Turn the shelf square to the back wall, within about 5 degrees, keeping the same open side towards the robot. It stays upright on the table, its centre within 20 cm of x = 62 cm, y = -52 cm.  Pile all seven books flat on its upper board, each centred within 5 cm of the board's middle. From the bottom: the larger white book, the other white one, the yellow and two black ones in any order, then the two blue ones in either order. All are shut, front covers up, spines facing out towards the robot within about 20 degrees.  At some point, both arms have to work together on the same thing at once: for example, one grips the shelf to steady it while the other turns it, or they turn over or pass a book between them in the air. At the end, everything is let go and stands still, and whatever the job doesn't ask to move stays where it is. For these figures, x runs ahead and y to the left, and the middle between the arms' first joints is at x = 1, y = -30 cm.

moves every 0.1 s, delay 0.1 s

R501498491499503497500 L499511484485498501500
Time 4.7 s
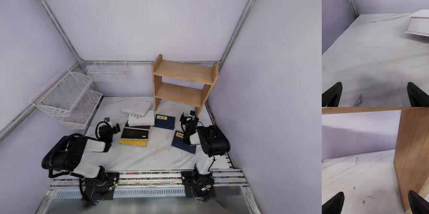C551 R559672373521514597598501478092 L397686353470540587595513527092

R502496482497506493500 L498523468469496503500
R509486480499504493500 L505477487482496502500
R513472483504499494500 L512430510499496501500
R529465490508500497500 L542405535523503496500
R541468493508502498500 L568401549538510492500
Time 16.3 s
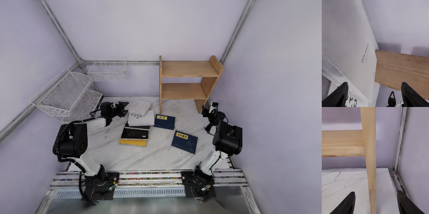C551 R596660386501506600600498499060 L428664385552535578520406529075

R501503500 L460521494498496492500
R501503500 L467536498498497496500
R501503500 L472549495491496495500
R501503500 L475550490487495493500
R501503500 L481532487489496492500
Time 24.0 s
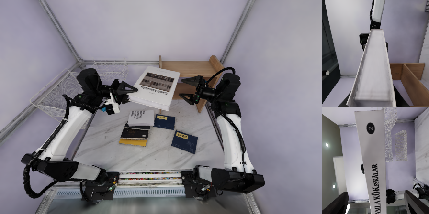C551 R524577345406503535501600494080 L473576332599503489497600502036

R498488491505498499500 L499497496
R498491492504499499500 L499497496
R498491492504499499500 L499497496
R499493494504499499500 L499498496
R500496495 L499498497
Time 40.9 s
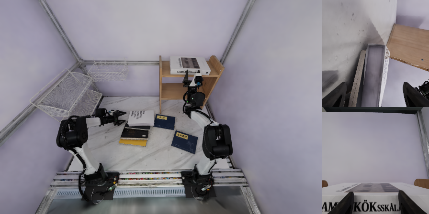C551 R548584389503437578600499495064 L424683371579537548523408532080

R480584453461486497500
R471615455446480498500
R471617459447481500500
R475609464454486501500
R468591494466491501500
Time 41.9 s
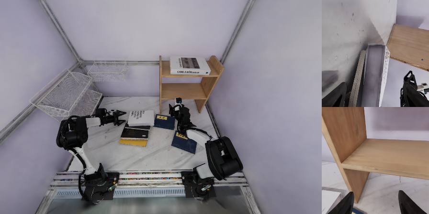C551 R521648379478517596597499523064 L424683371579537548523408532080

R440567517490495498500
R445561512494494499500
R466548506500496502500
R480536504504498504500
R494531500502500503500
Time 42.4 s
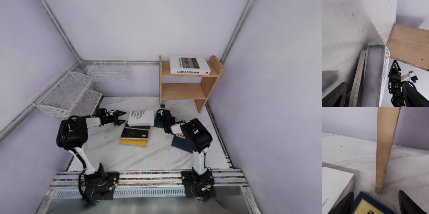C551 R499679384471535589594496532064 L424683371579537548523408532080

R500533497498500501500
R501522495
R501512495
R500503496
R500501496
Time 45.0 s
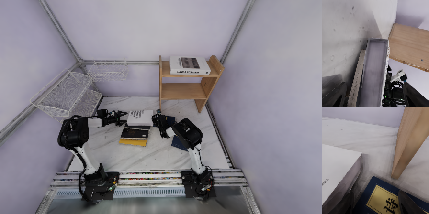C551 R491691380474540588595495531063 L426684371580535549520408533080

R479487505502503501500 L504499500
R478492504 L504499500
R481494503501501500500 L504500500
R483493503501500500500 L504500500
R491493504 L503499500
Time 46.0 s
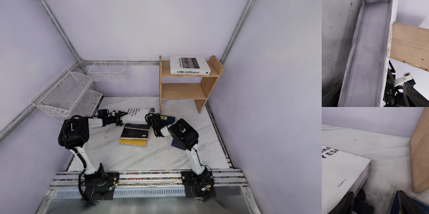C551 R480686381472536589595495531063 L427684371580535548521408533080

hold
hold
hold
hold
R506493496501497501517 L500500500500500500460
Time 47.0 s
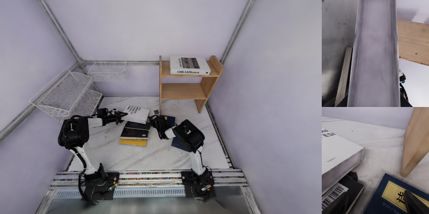C551 R490687373471542586594496534080 L428680372584529546518405526040

R540466478491498517500 L497498489484495503461
R527468484485500525500 L498491488482495503462
R514460493484502531500 L498474490486496504490
R508455497483502534500 L499458493492497506490
R506445500486502535500 L503442500511502515490
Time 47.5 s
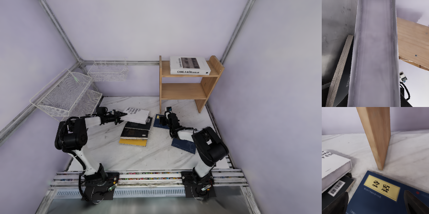C551 R506672370465543583593522528080 L428676368583535543517410540039

R507436501488501535500 L506431505529507522490
R509434496489500533500 L518429501547515532490
R509434492489499532500 L528433496559520538490
R510435486489499530500 L535437486562523540490
R511436482489498529500 L536437480564524540490
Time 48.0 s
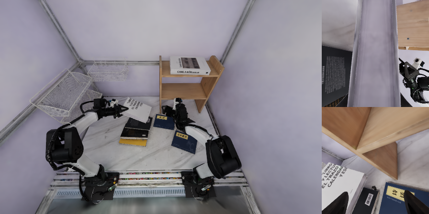C551 R511649373454536581578561517080 L437653367580540544546411497039

R512437477490497528500 L531437474563522538490
R513438474490497527500 L528436471563521536490
R512440469490496526500 L525436466564520535490
R511440466490496526500 L523437463565520534490
R510441462490495525500 L520436464567518532490
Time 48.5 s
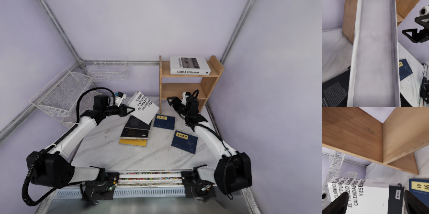C551 R517626368445528579553585507080 L454632353581538545558464427039

R510443459490495524500 L518435467568518531490
R508446455489494523500 L517435479570516529490
R507449453489493522500 L517433490571515528490
R506452449489493521500 L516430497572512527490
R506455447489493521500 L516425498573511526490
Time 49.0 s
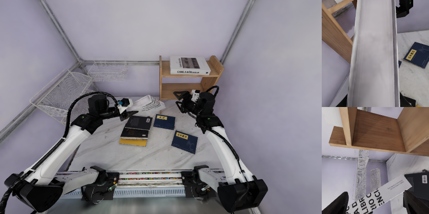C551 R523602354437518575523597496080 L465611341584529546527551418039

R503456442490492519500 L515423497574508524490
R501455439491490518500 L515423495574507523490
R493453440497484514500 L514426492568504519490
R488453442503478510500 L514426489563503515490
R478461464507471504500 L510436489546501506490
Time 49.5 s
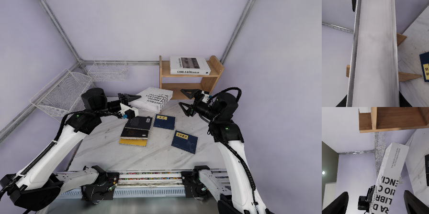C551 R524585338428508569504600492080 L474591336587517546496596471039

R473469485509466500500 L505446490530499499490
R477480508506475498500 L499461496515497495490
R485492525502486498500 L496470500506496493490
R492499516502493498500 L494474502504495493490
R496495498505496499500 L493475502504495493490
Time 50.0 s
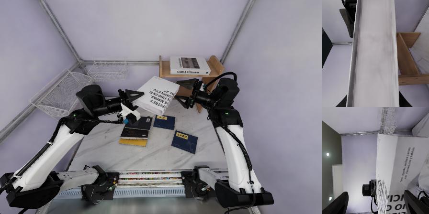C551 R518576342413505549502600492080 L479582332589510543491599495039

R498489485508496499500 L493475502504495493490
R498489484508496499500 L493475501505495493490
R498489485508497499500 L493475501505496494490
R498489485508497499500 L493475501505496494490
R499490487508498499500 L494476501505496494490
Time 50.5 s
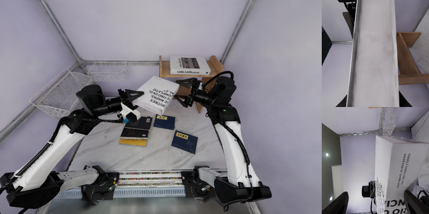C551 R517577342412505547502600492080 L478581333589509544492600495039

R499494491506498499500 L495482501504497495490
R499499497503499499500 L496490501503497497490
R500503502 L497495500
R500504504 L497497499
R500504504 L498499498
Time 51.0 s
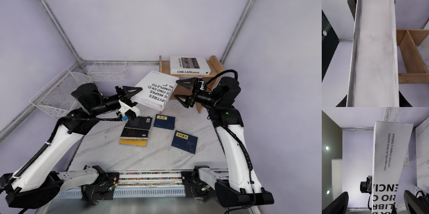C551 R517573338411502546503600501080 L478576333588503547497600498039

R500504504 L499500498
R500504504
R500504504 L500502500
R500504503 L501503500
R501503502 L501503500
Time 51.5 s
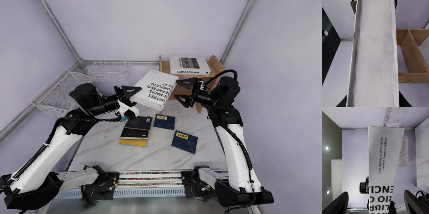C551 R517574339411503545503600500080 L477575333588502548498600499039

R501502501 L501503500
R500502501 L501503500
L501503500
L501503500
L501503500
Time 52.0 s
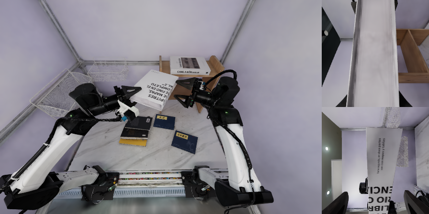C551 R517574339411503545503600499080 L477575333588502548498600499039

R498501506500503500500 L501503501
R495500512500506500500 L500503501
R485501514500505500500 L500503501
R476501515501504500500 L500503500
R475499507501499500500 L500503501
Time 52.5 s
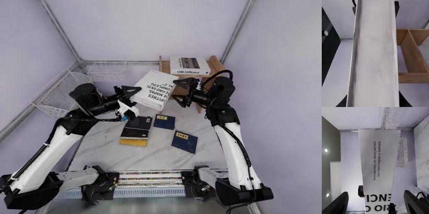C551 R512576342411505546504600496080 L477575333588502548498600499039

R479496500502496500500 L500502500
R490491498504498501500
R496488497505499501500
R500487498505500501500
R501487498505501501500
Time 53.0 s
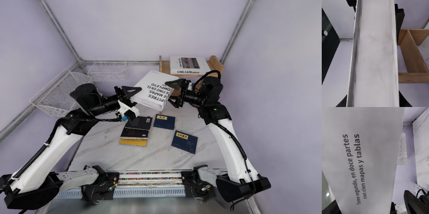C551 R506579342410507542505600494080 L477575333588503548498600499039

R501487498505501501500
R501489499505501501500
R501490498504500501500
R501492498504500501500
R500494499
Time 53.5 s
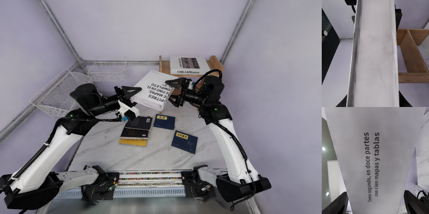C551 R506577342410505543504600496080 L477576333588503548497600499039

R500497499
hold
hold
hold
hold
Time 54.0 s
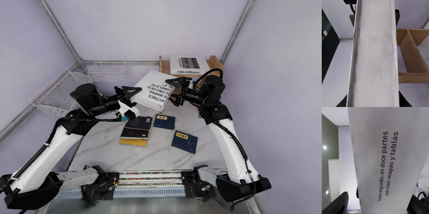C551 R506575342410504543504600499080 L477576333588503548497600499039

R500501499499500500460
R500501499499500500460
R500501499499500500460
R500500499500500500460 L501502501
R501500499500500500462 L501503502
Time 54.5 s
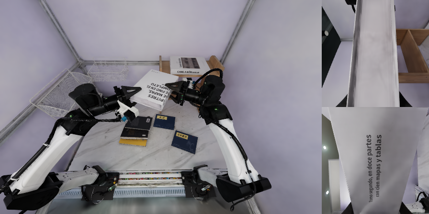C551 R506575342410504543503600498039 L477575332588502548498600500039

R501500499500500500462 L501503501
R500500499500500500462 L501503501
L501502501
L501503501
L501503501
L501502501
L501502501
L501502501
L501502501
L501502501
L501502501
L501502501
L501502501
L501502501
L500502501
L500502501
L500502501
L500502501499500501540
L500502502499500501540
L500501501499500500540
R500502501 L499495499501500499516
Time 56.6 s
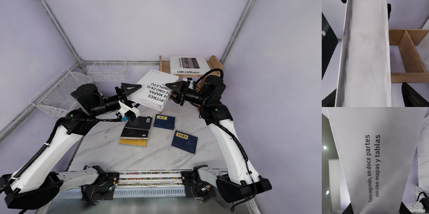C551 R506575341410503543503600499039 L477577333588505547496600497078

R500503502 L498490497503500498511
R500503502 L498490497503500498500
R500501502 L498490497503500498500
R500501502 L498490497503500498500
R500501502 L498491498502500498500
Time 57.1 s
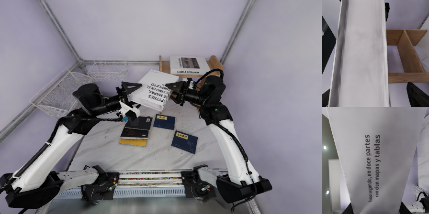C551 R506575341410504543503600499039 L478578333588506547495600497091

R501501504499502499490 L490498483498506499500
R502501506499503499490 L483505468494512499500
R511501515498511500490 L467512464484511497500
R520500523498520500490 L457523466472509495500
R543497532499535500490 L467547502451503492500
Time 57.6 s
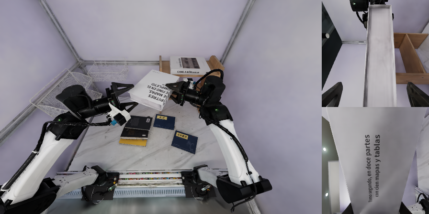C551 R507576343412505547504600498039 L469574326590502543500600496091

R564494536499547500490 L483568534434499489500
R579489533501554501490 L495588556422498488500
R583486528503556501490 L497600566417496487500
R582487523503555502490 L492601560418493486500
R582488522503554502490 L487593547421492484500
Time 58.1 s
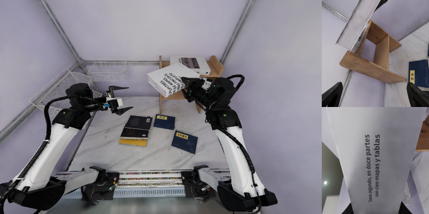C551 R528573353449504586504600498039 L460594342589519542515573434091

R577486519503551503490 L483579533426490482500
R572482516505547503490 L481577529427490481500
R552477521507534503490 L479576525427488479500
R534473529509523503490 L477575521428487478500
R514476545509508502490 L475570515429486477500
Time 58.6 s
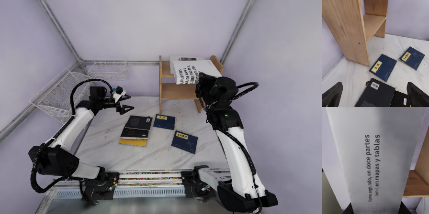C551 R550571361499503600504600497039 L451624360588534535538495408091

R501481557509499502490 L475568511429486475500
R500490560507497501490 L474566506429485473500
R499496558505497501490 L473564503429484472500
R500501540503498501490 L472561500433484472500
R502501524502499501490 L471561498435485471500
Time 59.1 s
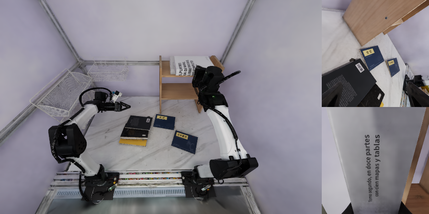C551 R552576384503504600504600496039 L438648368589534529545424452091

R503500509500500501490 L473562497448487475500
R504503505498500501490 L475563497460489480500
R504501505 L485560495478495487500
R504500505500501501490 L494558495492499493500
R503500505 L502550488493502494500
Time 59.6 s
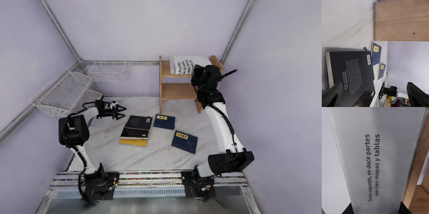C551 R552576387502504600503600496039 L426670372590531531533406500091

R503500505 L506542482490502494500
R503500505 L506528482490502494500
R503500505 L506519483491502494500
R502500505 L505514485492502494500
R502500505 L505513485493502494500
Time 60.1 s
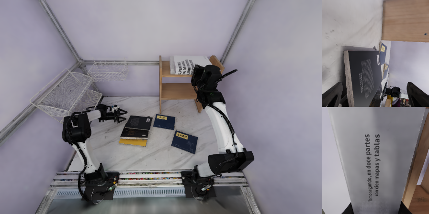C551 R552576387502504600503600496039 L426679371590532530532405503091

R502499504 L505513485492502494500
R502499502 L505513485492502494500
L505511486492502494500
L504507489494501496500
L503501494497501497500
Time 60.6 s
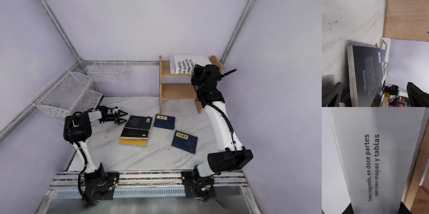C551 R552576389502504600502600496039 L427683369591530527529405507091

L501498498
L500497500
L500498501
L500499502
L499499502
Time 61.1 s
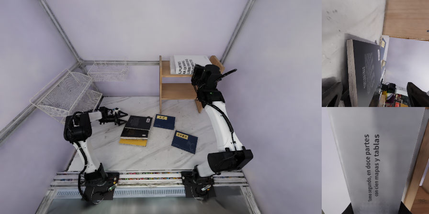C551 R552576389502504600502600496039 L428683367592528526527404509091

L499499502
L499499502
L500499502
L499499502
L499499502
R500499500500500500540 L499499502
R500499500500500500540
R500499500500500500540
R500500500499500500510
R500502501499500500505
hold
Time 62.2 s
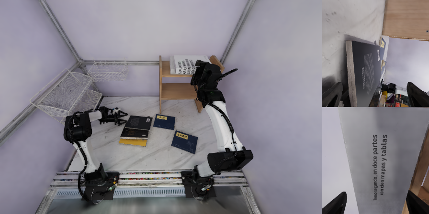C551 R553575388502504600502600496085 L428682368592528526527404509091

R500503501
R500503501
R500503501
R500502501
R499502501
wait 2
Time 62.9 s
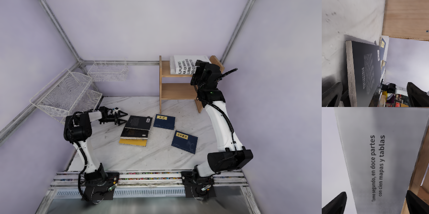C551 R553576389502504600502600496085 L428682368592528526527404508091

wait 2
R500500493500500500495
R501501488499500500495
R503500471500502498500
R505498455500503496500
R509479441509509485500
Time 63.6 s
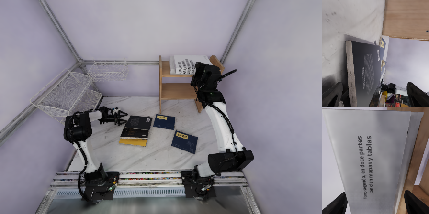C551 R553578386503507600503600493081 L428682368592528526527404508091

R514457436518514473500
R510446443526523456500
R508440451531530442500
R499452461531533436500
R493461465531534434500
